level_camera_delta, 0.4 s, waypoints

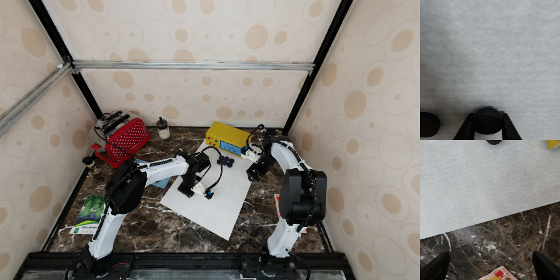R 231 738 466, -12 99 11, 69 0 72, 93. L -78 825 406, -2 100 -3, -47 -3 -88, 28. Camera 845, 1 74 67, 100 -2 0

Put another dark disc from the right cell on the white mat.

R500500500500500500501 L502502504501497498516
